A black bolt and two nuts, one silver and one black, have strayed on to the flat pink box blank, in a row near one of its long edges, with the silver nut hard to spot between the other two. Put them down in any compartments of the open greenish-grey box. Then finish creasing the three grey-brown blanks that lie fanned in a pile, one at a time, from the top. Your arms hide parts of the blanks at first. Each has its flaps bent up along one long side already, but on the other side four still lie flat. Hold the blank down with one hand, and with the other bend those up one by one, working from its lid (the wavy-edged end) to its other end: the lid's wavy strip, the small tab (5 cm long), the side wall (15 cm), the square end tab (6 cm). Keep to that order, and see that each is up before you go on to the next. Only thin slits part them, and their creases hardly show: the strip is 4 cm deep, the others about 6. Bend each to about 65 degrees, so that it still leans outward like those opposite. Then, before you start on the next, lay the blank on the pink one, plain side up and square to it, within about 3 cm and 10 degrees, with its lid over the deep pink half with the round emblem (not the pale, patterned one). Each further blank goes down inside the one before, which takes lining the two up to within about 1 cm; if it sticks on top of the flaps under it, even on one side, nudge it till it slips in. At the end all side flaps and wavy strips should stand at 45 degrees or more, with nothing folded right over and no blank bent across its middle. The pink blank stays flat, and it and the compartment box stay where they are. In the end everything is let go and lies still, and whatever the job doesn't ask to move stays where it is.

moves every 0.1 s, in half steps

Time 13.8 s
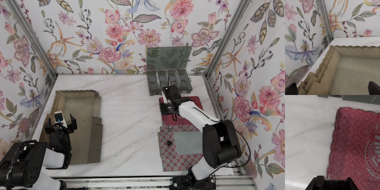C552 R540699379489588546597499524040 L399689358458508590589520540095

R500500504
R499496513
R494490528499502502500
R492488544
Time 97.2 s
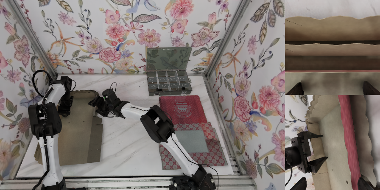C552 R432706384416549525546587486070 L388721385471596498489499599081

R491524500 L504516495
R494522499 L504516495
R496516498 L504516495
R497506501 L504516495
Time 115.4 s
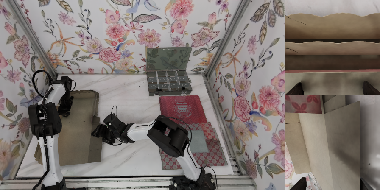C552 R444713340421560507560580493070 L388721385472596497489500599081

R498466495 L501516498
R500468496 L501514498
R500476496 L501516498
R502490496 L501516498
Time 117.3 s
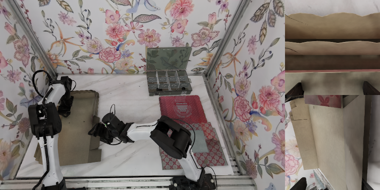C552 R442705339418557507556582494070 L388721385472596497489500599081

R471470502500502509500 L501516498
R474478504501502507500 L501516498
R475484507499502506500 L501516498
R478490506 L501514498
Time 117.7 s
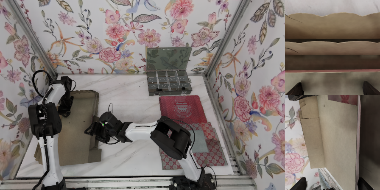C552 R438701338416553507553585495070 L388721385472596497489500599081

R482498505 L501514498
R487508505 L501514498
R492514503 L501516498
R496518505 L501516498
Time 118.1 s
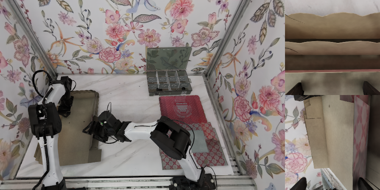C552 R437699338415552507552586496070 L388721385472596497489500599081

R496516505 L501516498
R496516505 L501514498
R496514505 L501514498
R498508504 L501514498
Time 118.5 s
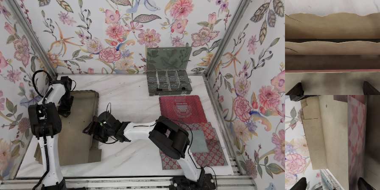C552 R436701339415553507552585494070 L388721385472596497489500599081

L501514498
L501516498
L501516498
L499514497
L501516498
L501514498
R512482492505502509500 L501516498
R524462484507504518500 L500516500
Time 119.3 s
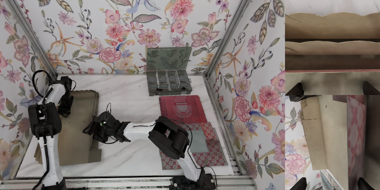C552 R437702338415553507552585494070 L388721385472596497489500599081

R543464471507504518500 L500514500
R553454462506504516500 L500514500
R553442462508502517500 L501516498
R555444463508502517500 L498516499
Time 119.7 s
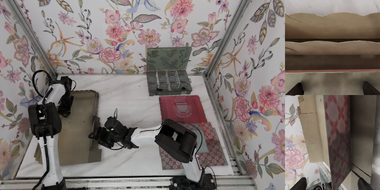C552 R445701332414551508551586494070 L388721385472596497489500599081

R561458465505504513500 L499514497
R564472467503506508500 L500514500
R556492466504510502500 L500514500
R546506465503512497500 L501514498
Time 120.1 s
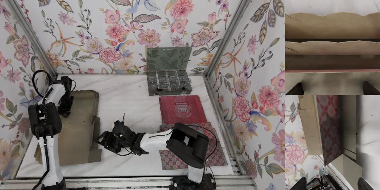C552 R455701325415552510551586493070 L388721385472596497489500599081

R527522462503510493500 L498516499
R519536462502510490500 L498516499
R508534462501506492500 L500516500
R505536463501504494500 L498514499
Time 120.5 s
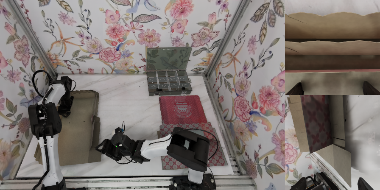C552 R456705318418556512555583493070 L388721385472596497489500599081

R506536470501502494500 L498514499
R508538477499500493500 L498516499
R508534482498498495500 L500514500
R506530485 L498516499
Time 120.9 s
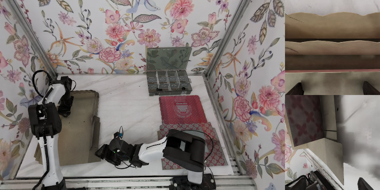C552 R455710313420559510558581493070 L388721385472596497489500599081

R506524487499498497500 L498516499
R500518489 L498514499
R497512492499498497500 L498516499
R492510494 L498514499
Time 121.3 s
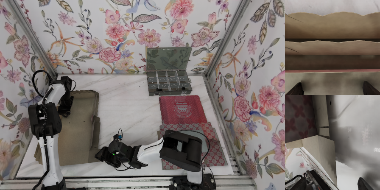C552 R455713312421560509560580493070 L388721385473596497489500599081

R489504495 L498516499
R489500495499498502500 L498514499
R495498496501496503500 L498514499
L498514499
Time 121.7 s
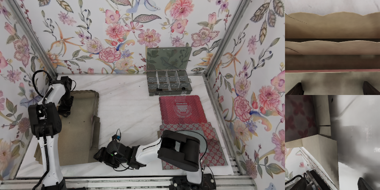C552 R453713311421560508560580493070 L388721385473596497489500599081

L498514499
L498514499
L498514499
L498516499
L498514499
L498514499
L498514499
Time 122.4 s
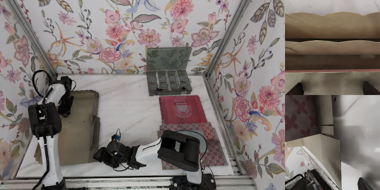C552 R453712311420559508559580494070 L388721385473596497489500599081

L498516499
R503504499 L498516499
R504504500 L498514499
R504504500 L498514499
R504504500 L498514499
R499508497498502495500 L498514499
R493510497498502495500 L498516499
R488512497497500492500 L498514499
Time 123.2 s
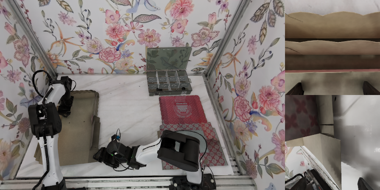C552 R453713311420560507560580495070 L388721385473596497489500599081

R483514495497500492500 L498514499
R483502495497500492500 L498516499
R485492495496500494500 L498516499
R483474499498500499500 L498516499
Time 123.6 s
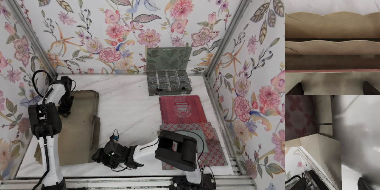C552 R451714310422562506562579495070 L388721385473596497489500599081

R480456500499502506500 L498514499
R482456501501502507500 L498514499
R482456501500502509500 L498514499
R484458502500502509500 L498514499
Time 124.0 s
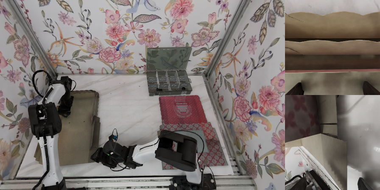C552 R450713310421562506561579495070 L388721385473596497489500599081

R484458502500502509500 L498516499
R484458502500502509500 L498516499
R484460502500502509500 L498514499
R484458502500502509500 L498514499
R484458502500502509500 L498514499
R487464501499502506500 L498516499
R493476501 L498516499
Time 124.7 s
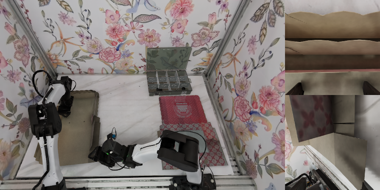C552 R448708310419558506558582495070 L388721385473596497489500599081

R500496500 L498516499
R504508502 L498514499
R504508502 L498514499
R504506502 L498514499
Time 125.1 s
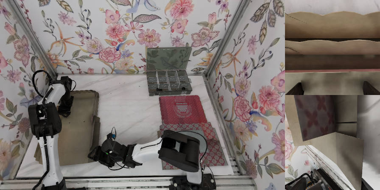C552 R448708310419559506558581494070 L388721385473596497489500599081

R501504503 L498514499
L498514499
L498516499
R491490516501500503500 L498516499
R481478529501500507500 L498514499
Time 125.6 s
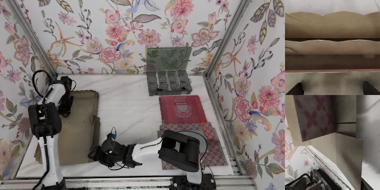C552 R447707311419558507558581494070 L388721385473596497489500599081

R474466539502500510500 L498514499
R472464545502498510500 L498514499
R475478533502496505500 L498516499
R481494514 L498514499
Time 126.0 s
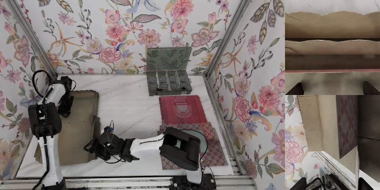C552 R442699317415552510552585494070 L388721385473596497489500599081

R483510499499494497500 L498514499
R487522494499494497500 L498514499
R485524494499494497500 L498514499
R485520494499494497500 L498514499
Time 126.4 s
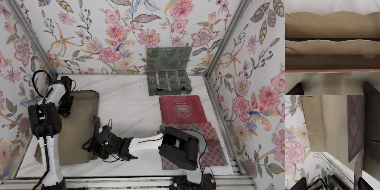C552 R441698318415552510552586494070 L388721385473596497489500599081

R486516496 L498516499
R492516494 L498516499
R494520493499496497500 L498514499
R497524492498496495500 L498514499
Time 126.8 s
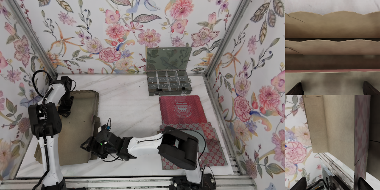C552 R440697318415551510551586495070 L388721385473596497489500599081

R497524492498496495500 L498514499
R497524492498494495500 L498516499
R498522495 L498516499
R500514496 L498514499
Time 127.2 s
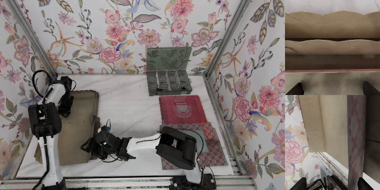C552 R439700317416553508553585494070 L388721385473596497489500599081

R499504497 L498514499
L498514499
L498516499
L498516499
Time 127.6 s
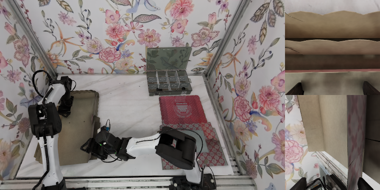C552 R439700317416553507553585495070 L389721385473596497489500599081

L498514499
L498514499
R511474509500502500495 L505476498499500502465
R521450518500502500495 L512438497499500502465
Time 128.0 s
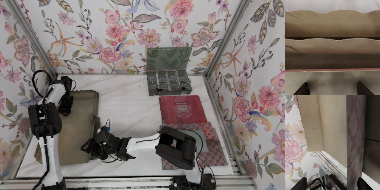C552 R439700317416554507553584495068 L389721385473596497489500599065

R525432533503502497490 L516412489501506503481
R525410548508504497491 L511390485507512505500
R516424573516506487494 L500390489520524509500
R516458583523508473500 L490384493533536510500
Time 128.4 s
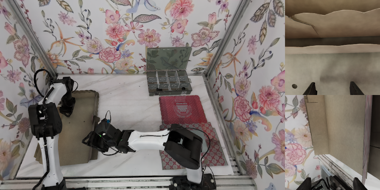C552 R440690324418556510556583498057 L395718378479597491495508600046

R518492589526510461500 L484384506544546510500
R522522595528514451500 L480392526554552510500
R527546568519512456500 L478410541549540513500
R531554570518512453500 L473416538549538513500
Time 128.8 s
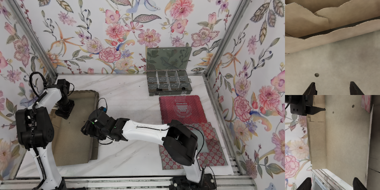C552 R439687336427565520568574505057 L397712373482598505515498599046

R532546577521514452500 L473414538549542513500
R523530597528516451500 L474410524551548513500
R526524607530518450500 L474398526555550513500
R534526578522514459500 L473402538553538514500
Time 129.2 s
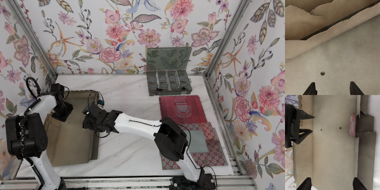C552 R438689349441574532580560510057 L397710369488598519534486593046

R538534573522514455500 L474404541553538514500
R539536576523516451500 L478410536553542514500
R530538567519514460500 L480410522553548514500
R534546547513512471500 L478400521555550515500
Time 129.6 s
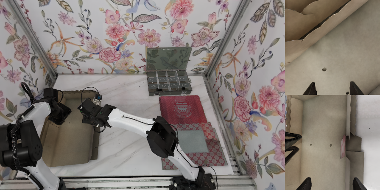C552 R438692358454579541588545512057 L397708366497595531550475583046

R542542525505508478500 L478394525559552515500
R531530518504508486500 L480396526559554515500
R525526513503506488500 L482400521559554515500
R526526511502506490500 L483402519558554517500
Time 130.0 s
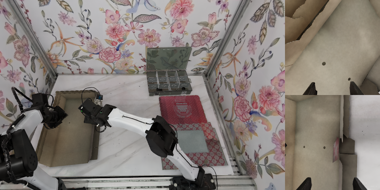C552 R440693359457579543590542512057 L397704363508590543564462567046

R524524510502506490500 L487400516560554517500
R524524510501508492500 L487400516560556517500
R517512512502506494500 L487404514560556517500
R511506509502506496500 L487408514560556517500
